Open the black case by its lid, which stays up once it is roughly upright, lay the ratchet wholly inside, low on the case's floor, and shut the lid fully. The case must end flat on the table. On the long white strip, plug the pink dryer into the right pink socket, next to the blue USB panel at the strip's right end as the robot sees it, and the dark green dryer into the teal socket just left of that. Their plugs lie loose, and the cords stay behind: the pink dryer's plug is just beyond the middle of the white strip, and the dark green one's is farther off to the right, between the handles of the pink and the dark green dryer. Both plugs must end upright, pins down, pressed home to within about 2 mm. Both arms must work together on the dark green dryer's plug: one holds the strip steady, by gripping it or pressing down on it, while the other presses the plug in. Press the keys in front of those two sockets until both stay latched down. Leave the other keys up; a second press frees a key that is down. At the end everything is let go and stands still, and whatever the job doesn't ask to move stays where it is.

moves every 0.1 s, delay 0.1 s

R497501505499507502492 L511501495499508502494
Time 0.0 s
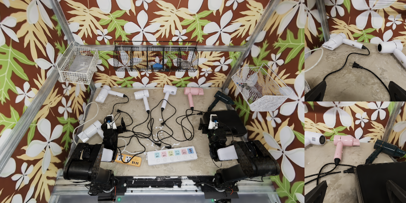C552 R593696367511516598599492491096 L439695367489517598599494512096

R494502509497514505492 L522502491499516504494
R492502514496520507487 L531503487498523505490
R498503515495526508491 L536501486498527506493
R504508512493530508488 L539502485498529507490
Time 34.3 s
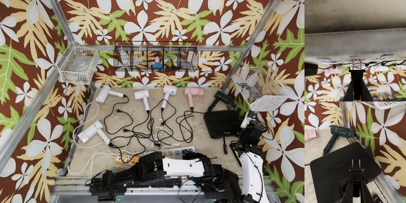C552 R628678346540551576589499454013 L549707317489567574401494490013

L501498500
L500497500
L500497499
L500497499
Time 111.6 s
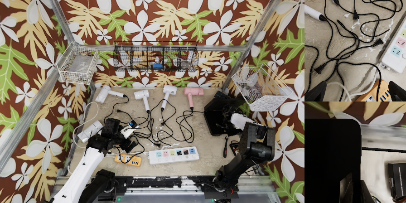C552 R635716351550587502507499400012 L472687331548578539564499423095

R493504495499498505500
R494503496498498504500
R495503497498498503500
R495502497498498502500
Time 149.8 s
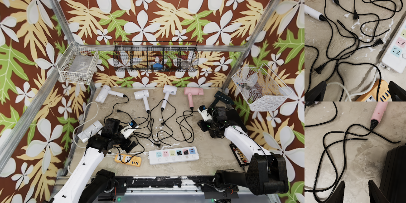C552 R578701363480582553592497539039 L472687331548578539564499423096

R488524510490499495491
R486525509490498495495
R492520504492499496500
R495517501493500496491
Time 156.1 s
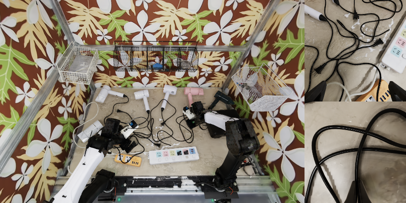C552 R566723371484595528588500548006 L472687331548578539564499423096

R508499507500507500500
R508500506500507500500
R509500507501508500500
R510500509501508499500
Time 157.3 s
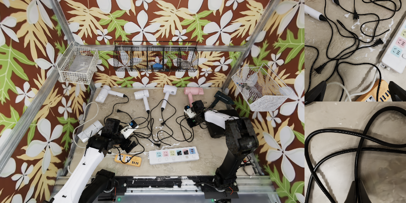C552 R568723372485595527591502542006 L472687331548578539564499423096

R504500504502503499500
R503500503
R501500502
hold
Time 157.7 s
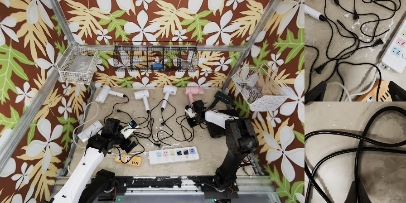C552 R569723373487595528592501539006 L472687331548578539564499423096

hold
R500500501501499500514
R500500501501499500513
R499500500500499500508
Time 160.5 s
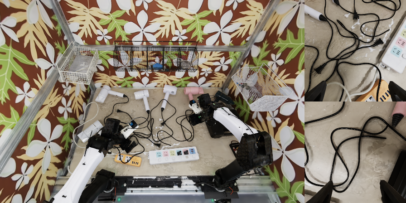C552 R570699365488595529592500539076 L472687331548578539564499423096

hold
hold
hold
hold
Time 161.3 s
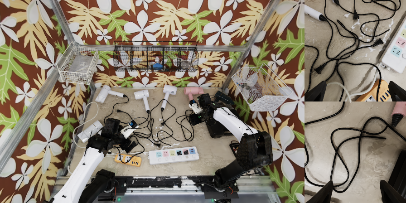C552 R570699365488595529592500538076 L472687331548578539564499423096

hold
hold
hold
hold
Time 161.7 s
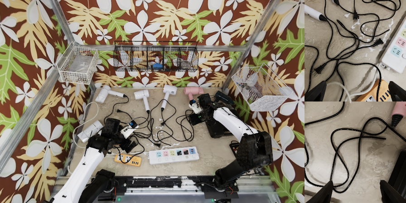C552 R570698366488595530592500538076 L472687331548578539564499423096

hold
hold
R500502499
R500502499
hold
R500502499
done
